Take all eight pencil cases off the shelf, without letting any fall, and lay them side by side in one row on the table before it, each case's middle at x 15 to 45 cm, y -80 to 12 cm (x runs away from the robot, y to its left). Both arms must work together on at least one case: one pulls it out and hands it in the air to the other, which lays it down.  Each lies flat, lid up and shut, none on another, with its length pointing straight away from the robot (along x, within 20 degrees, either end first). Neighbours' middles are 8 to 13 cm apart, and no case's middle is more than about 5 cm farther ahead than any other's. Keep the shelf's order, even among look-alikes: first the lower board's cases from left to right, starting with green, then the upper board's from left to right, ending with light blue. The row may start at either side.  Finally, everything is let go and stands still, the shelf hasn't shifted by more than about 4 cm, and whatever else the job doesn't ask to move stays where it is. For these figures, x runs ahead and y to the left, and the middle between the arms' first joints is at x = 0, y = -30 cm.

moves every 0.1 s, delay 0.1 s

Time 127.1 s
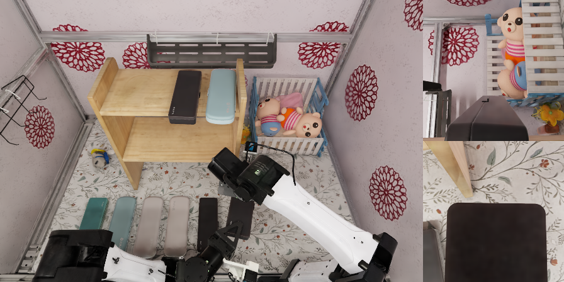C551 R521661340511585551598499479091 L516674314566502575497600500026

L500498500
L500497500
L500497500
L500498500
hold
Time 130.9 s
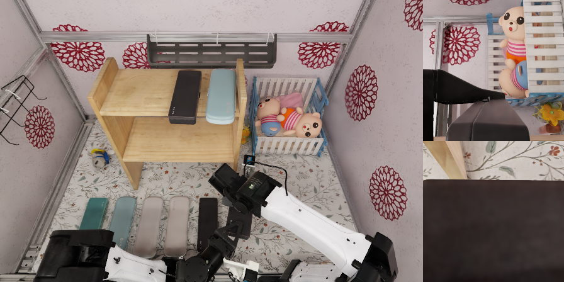C551 R521676340511585551598499479068 L517674315566501575498600500064

L500501500500500500528
L500501500500500501522
L500502500500500501509
hold
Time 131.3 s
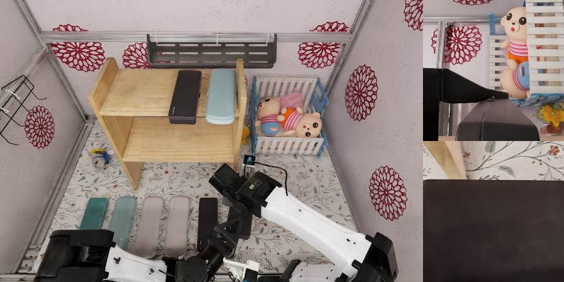C551 R521676340511585551598499479068 L517673315566501575499600500091

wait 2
L492501490
L485501479
L473496474
L464488473
L469483486500497498500
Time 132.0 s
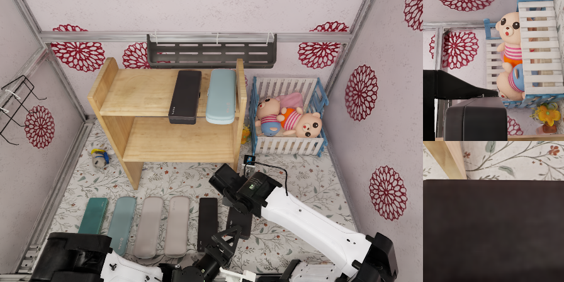C551 R521676340511585551598499479068 L512674306568502573496600500091

L469478499500496498500
L467479506500495501500
L464480509500495503500
L464475511500495502500
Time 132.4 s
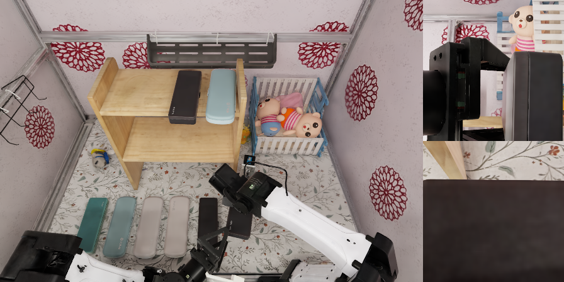C551 R521676340511585551598499479068 L505666305567499574501600500091

L465477513500496503500
L464481515500495505500
L472490512500496506500
L475490513500496507500
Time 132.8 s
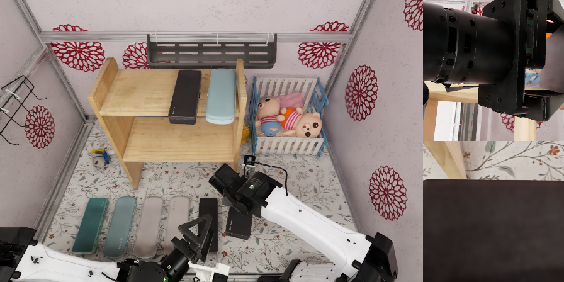C551 R521676340511585551598499479068 L495654309564497577505600500091

L475489515500496508500
L472480518500496506500
L478478513500497503500
L480476513500498502500
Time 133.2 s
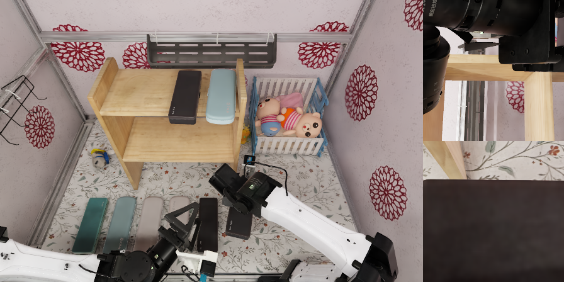C551 R521676340511585551598499479068 L486646315559498581502600500091

L482478514500498504500
L479474518500497504500
L483476514500498503500
R493501500 L484475514499499503500
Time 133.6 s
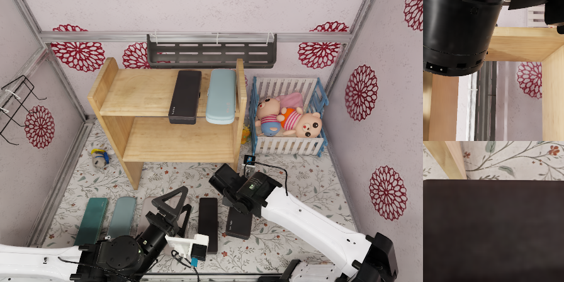C551 R521676340511585551598499479068 L481638320556498583502600500091

R486503501 L485477515499500505500
R481505502 L483473519499499504500
R484507502 L485478514
R490513503500500500490 L489478514
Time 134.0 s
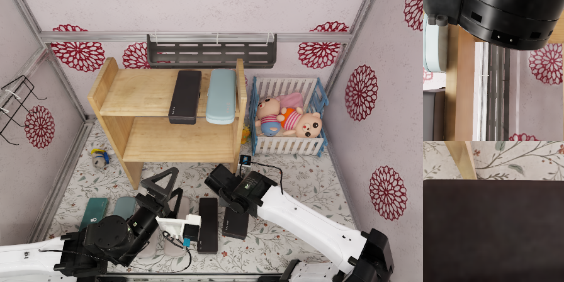C551 R517677340511586551598499481068 L475627327551499586502600501091

R494517503501499500490 L491477516499502503500
R495524503501497500490 L491470521499501503500
R497523502 L494477515499502502500
R499529502500494499490 L501481516499504503500
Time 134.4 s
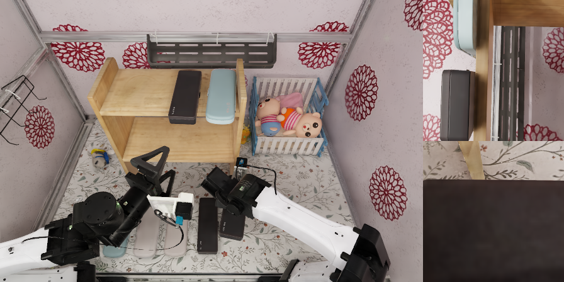C551 R516681340510585551598500482068 L472618333549499587502600501091

R501535503501491500490 L506483519499505504500
R505544502500489500490 L507476525499505504500
R501531503500491502490 L506481515499505503500
R497529505501491503490 L508487515500506502500
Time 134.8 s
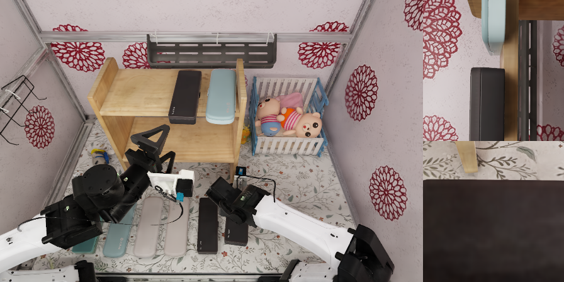C551 R519692339509586550599496489068 L473611342549500587501600500091

R495532506502490504490 L510495519500506502500
R498540503501490503490 L511496525500504503500
R498540502501492503490 L511498526500504502500
R493533504502494504490 L511498520501505500500
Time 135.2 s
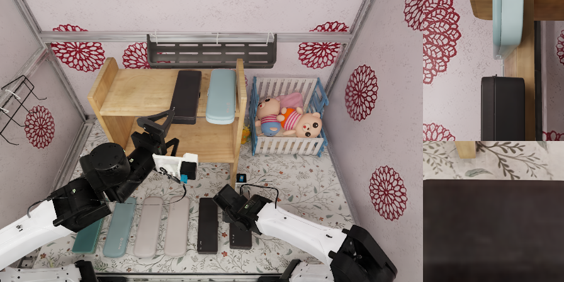C551 R521704339505586551600496497068 L476609352551503586498600498091

R491529505502496504490 L509498517502504499500
R493526505501498503490 L508496514502504499500
R494523503500498503490 L507493511503503498500
R496520502 L504490509503503498500
